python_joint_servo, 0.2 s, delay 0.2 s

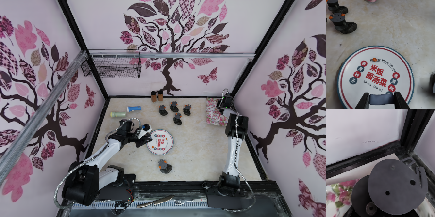R joints -10 153 116 6 9 5, 673 -451 21, 80 -29 -53, -35 -94 0, 55. L joints -11 63 29 -17 47 37, 233 142 134, 31 -79 -53, -92 -40 6, 29. Camera -145 37 903, 63 4 -78, 7 -100 1
right.servo_j([-0.181, 2.677, 2.018, 0.100, 0.150, 0.093])
right.gripper.move(0.055)
left.servo_j([-0.195, 1.104, 0.512, -0.301, 0.826, 0.652])
left.gripper.move(0.029)

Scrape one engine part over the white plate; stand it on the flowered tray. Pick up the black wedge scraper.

right.gripper.move(0.067)
left.gripper.move(0.000)
